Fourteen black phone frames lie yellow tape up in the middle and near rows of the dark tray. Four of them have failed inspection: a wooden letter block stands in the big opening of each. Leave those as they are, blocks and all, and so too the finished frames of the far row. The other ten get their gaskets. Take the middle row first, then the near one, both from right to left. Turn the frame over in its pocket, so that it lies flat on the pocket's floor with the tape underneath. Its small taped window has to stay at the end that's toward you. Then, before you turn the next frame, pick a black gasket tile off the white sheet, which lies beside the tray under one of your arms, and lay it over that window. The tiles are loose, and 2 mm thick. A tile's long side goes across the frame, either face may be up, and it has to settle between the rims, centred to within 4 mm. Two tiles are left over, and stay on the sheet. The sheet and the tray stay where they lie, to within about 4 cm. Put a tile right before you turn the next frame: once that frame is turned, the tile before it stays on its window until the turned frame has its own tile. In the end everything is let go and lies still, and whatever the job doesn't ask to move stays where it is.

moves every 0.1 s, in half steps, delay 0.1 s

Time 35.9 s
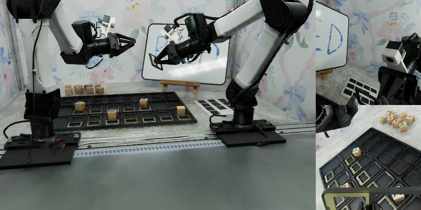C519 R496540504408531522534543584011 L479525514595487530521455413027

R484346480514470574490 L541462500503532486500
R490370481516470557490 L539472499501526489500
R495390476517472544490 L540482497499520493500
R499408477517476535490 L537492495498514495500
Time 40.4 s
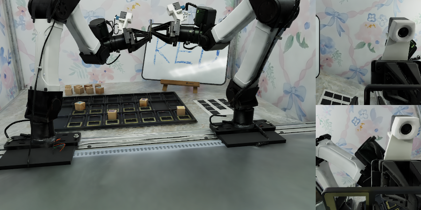C519 R493515501401490502497545589011 L493520514597480513502455411022

L498500499502500501479
L498500499502500501479
L498500499500500500493
hold
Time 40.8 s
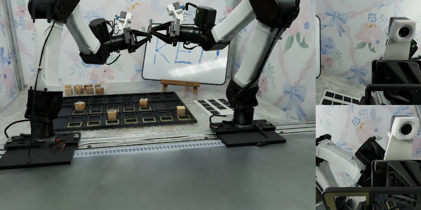C519 R493515501401490502497545589011 L493520515597480513503455411005

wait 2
R502500501500500500521
R502500501500500500521 L499498497
R521502500500500500518
R539504499
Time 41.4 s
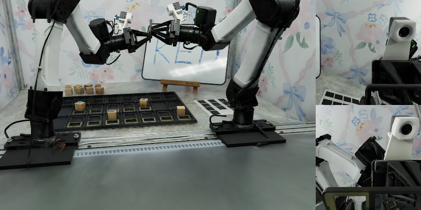C519 R494515501401490502498545589031 L493520515597480513503455411005

R577520497494510499500
R604532487490518497500
R606550486483536490500 L503514502500492504496
R594564491475548484500 L506532506499484511496
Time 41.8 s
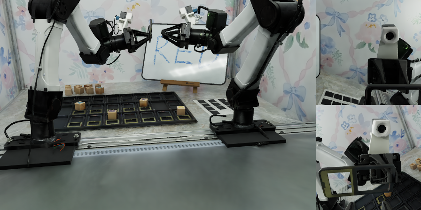C519 R509519504402491519512547588031 L493521515597480513503454411005

R584586501466556474500 L511562513497472526496
R584608517459562468500 L515578518499462538496
R589628529450566458500 L517590523504460555496
R593640527444566453500 L515606531505460569496
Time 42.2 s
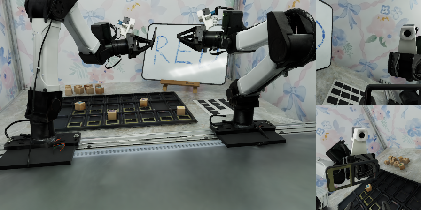C519 R522525504412503547542550576031 L496529516597494525520454414005

R597640522441560446500 L509620533505468581496
R601624515445554442500 L507620532508476589496
R603614509446546438500 L503610527510490593496
R602616502444538437500 L502604522509500594496
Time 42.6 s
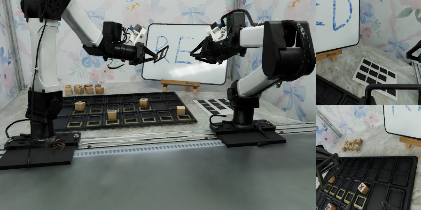C519 R537543509436539566575550542031 L499544520588528538546468417005

R601614499440526435500 L498610515505510597496
R603608496439518434500 L495624509500518598496
R600598494439506434500 L489630499495526598496
R598590493439498436500 L485624494495532596496
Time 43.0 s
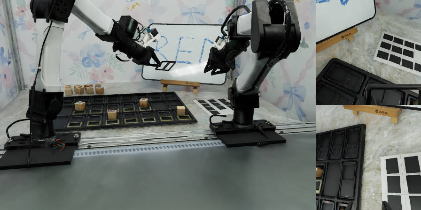C519 R551558511461572557592535519031 L502553524575556536550489414005

R593582493439490441500 L484610491493538590496
R592574492439484445500 L482600488493542586496
R583564491444478453500 L479600484491544577496
R578558491445476460500 L477604480490544572496
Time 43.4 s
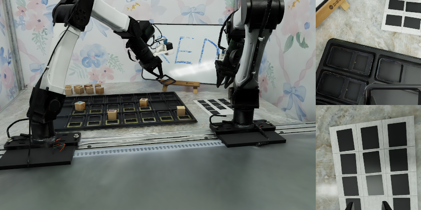C519 R567573513487597523599510514031 L504566527549583525534507406005

R561560488455478470500 L473606478488534555496
R546564487463480480500 L475604479489526540496
R524556481477486487500 L476586477492516527496
R511546488490492494500 L484568487496510516496
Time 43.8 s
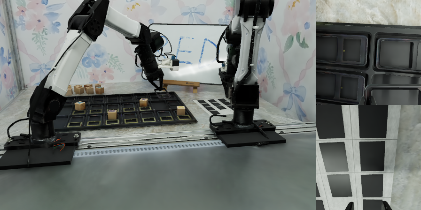C519 R575584513499600502597501523031 L501580526534593516520509403005

R502534492 L491554488497508510496
R497530489 L495548488496506507496
R495522488 L498540492496506507496
R495514488494500503500 L498532492497506505496
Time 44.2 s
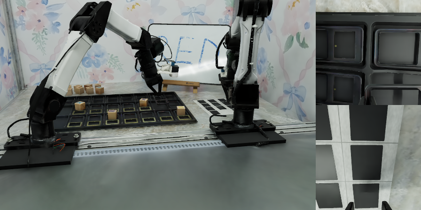C519 R576587514501600503597498524031 L501584526532593515519509402005

R494510485494500503500 L496528491497506505496
R494510483494500503500 L498526492497506505496
R493508484494500503500 L497526489496504507496
R494508483494500503500 L497526489496504507496
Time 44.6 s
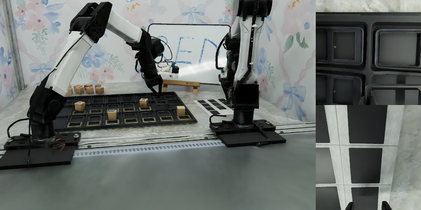C519 R576588514501600503597498524031 L501584526532594515518510402005

R494506483494500503500 L497522489497504505496
R494506485494500503500 L498516492
R495504488 L497508494
R498502492
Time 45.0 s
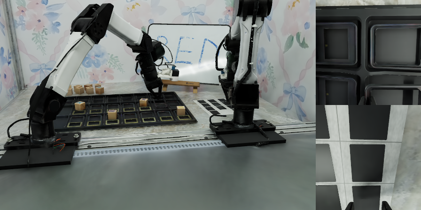C519 R576589512501600501597499524031 L500587525530594514517509402005

R498500495
hold
hold
hold
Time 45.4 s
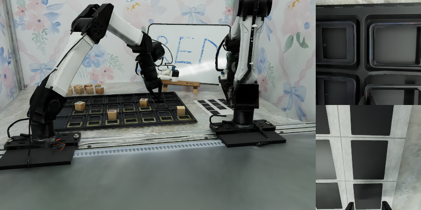C519 R576589512501600500597499525031 L500587525530594513516509402005

hold
hold
R499508502502500501513 L502498501500500500523
R501516503502500501513 L502498501500500500523
R501522503502500501507 L502498501500500500517
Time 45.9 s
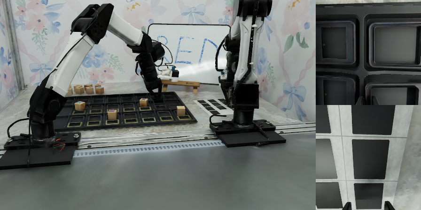C519 R576589511500600499597500525043 L500587525530594513516509402026

R502522508
R503512511
R502506513
R502502513505502498500
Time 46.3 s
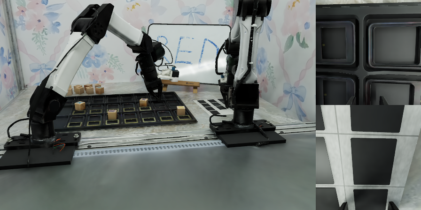C519 R576592510500600498597501525043 L500587525530594513516509402027

R502502513
R502502513
R502502513
R501502510
R501502507
R502502505
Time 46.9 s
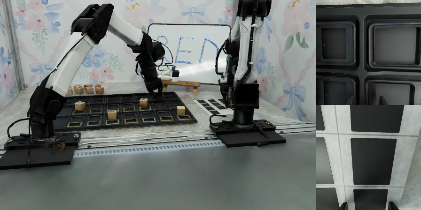C519 R576592511500600498597500525043 L500587525530594513516509402027

R502502505
R503502504
R501502503503500499480
R501502503503500499480
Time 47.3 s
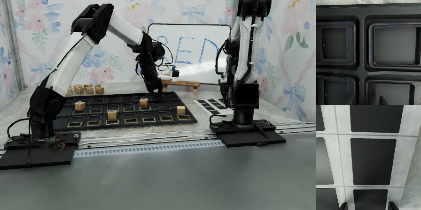C519 R576592511500600499597500525035 L500587525530595513516509402027

R500502500500500500488
R501502498498500499494
R501502498498500499494
R501502498498500499494
R501502498498500499504
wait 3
R501482498 L500482500
R501464498 L500466500
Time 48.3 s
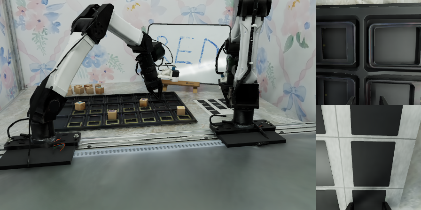C519 R576592512500600500597500525030 L500587525530595513516509402027

R500418500 L498426499501498498500
R497374501501498498500 L493394496500496496500
R461374496503474499500 L468382487504486477500
R424398480498450499500 L445376479507474456500
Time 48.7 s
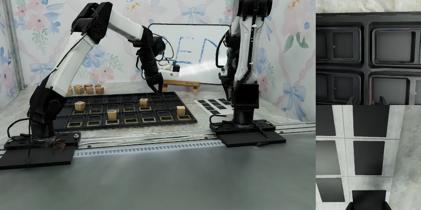C519 R575579516501600504597498526030 L501579525530594514517509402027

R392448460489428499500 L427382471509464439500
R386476457488420498500 L428390490515458424500
R390484468495420497500 L439398503521460418500
R391486478499418497500 L449404501523466414500
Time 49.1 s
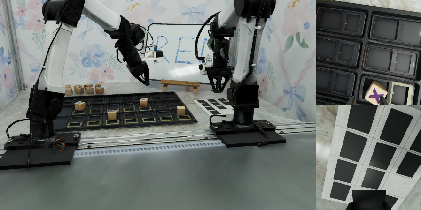C519 R558576512500600500582500557030 L486568518547586521535504406027

R388488483499418497500 L447394500529470411500
R385490488499418497500 L442384497535474409500
R379492492501418498500 L430372493541478411500
R373492493503418499500 L423364489545482411500
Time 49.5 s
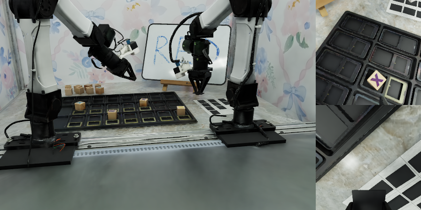C519 R536577508501600498545501589030 L471560515569559541555493417027

R368492495503418499500 L417360484550490418500
R365492496504418500500 L415360476553496426500
R374498496504428500500 L423366470553504442500
R386506496503436499500 L429376463552508456500
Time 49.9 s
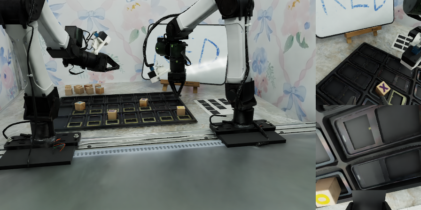C519 R513578506501600499504501600030 L455547514578524558562486423027

R425526499503456499500 L448394462546510471500
R457544503503470499500 L462416461539512480500
R486542504503484499500 L472432464532512488500
R496538503503490499500 L471444466527508492500
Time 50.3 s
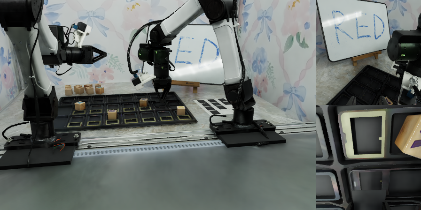C519 R503585505501600499487501599030 L447536511580504560560490421027

R501526503503494499500 L483460470521506496500
R501516503 L492472473517506498500
R501506503 L501480478514506499500
L499484481512502500500
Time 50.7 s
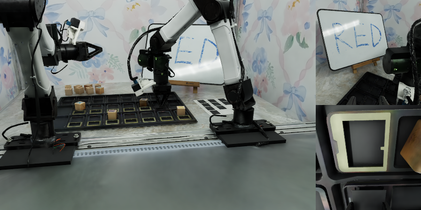C519 R502590506500600500486500599030 L445532510582499558558494419027

R505498498 L497490485509500500500
R506498497497496496500 L496494486
R507498495498496495500 L497492489
R507498495498496495500 L498490492
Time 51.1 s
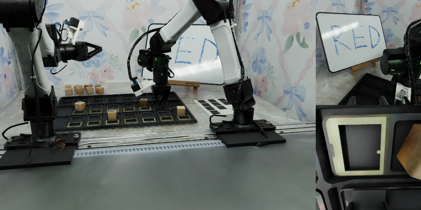C519 R502590506500600501485499599030 L444532508582497558558495418027

R507496495 L498494495
R504496497
R501496498
R498496499
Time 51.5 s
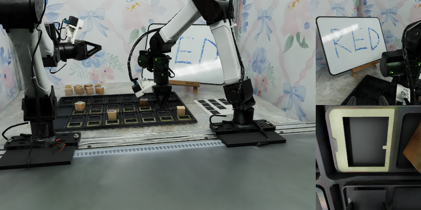C519 R504590506502600500484501599030 L444530508582496558558497418027

R496496503
R495496502
R494496503
R496498503
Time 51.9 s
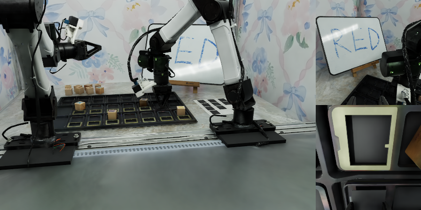C519 R503590506502600500484500599030 L444530508582496558558497418027

hold
hold
hold
R500500500499500502514
R500500500499500502506
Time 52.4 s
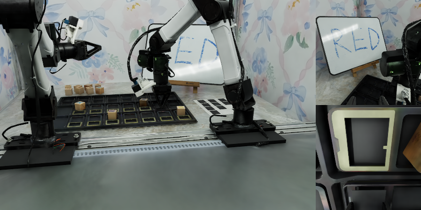C519 R503589506502600500484500599033 L444530508582496558558497418027

hold
hold
hold
hold
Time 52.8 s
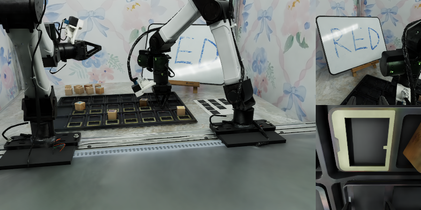C519 R503589506502600500483500599036 L444531508582497558558497418027

hold
hold
hold
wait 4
R500482500
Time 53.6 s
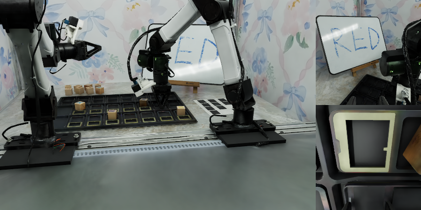C519 R503589506501600500483501599036 L444531508582497558558497418027

R501464498
R497422501
R490380501
R443390500502500508500
R405424493501500510500
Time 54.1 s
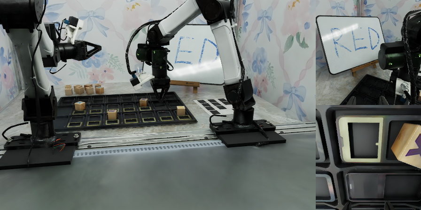C519 R499577508499600501483498599036 L444531508582497558558497418027

R378478480497500510500
R370522475492504507500
R389552481491508504500
R403556489493512505500
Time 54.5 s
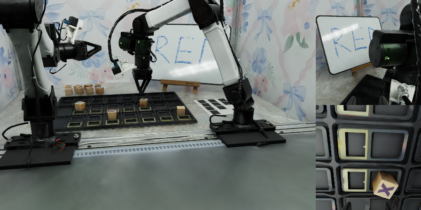C519 R478577506493600501479498598036 L444531508582497558558497418027

R435558498496512507500
R455560502499510506500
R475554504500508504500
R486552501501506503500
